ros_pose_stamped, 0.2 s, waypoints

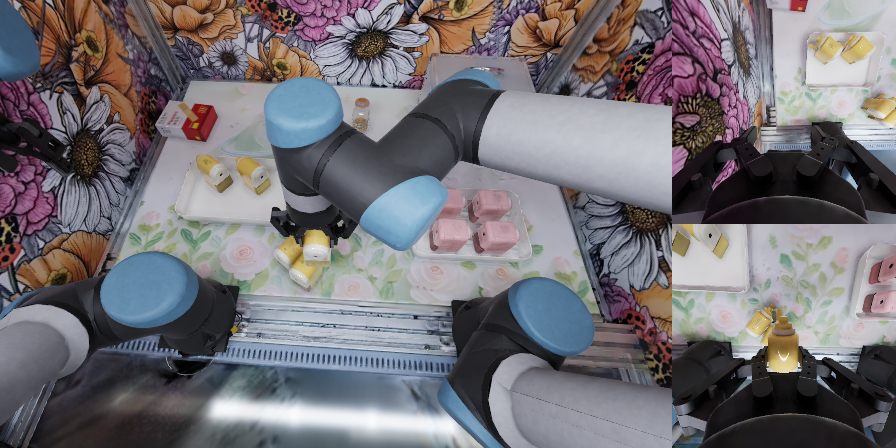R 113 57 189, 0 0 -100, 3 -100 0, 44. L 160 503 290, 0 0 -100, -1 -100 0, 85. Camera -120 10 689, 47 3 -88, 7 -100 0
right_pose: {position: {x: 0.1127, y: 0.0568, z: 0.1893}, orientation: {x: 1.000, y: 0.016, z: -0.001, w: 0.000}}
right_gripper: {position: 0.0444}
left_pose: {position: {x: 0.1602, y: 0.5032, z: 0.2901}, orientation: {x: -1.000, y: 0.003, z: 0.001, w: 0.000}}
left_gripper: {position: 0.0848}

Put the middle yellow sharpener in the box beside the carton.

right_pose: {position: {x: 0.1423, y: 0.1037, z: 0.2051}, orientation: {x: 0.998, y: 0.064, z: -0.001, w: 0.000}}
right_gripper: {position: 0.0042}
left_gripper: {position: 0.0850}
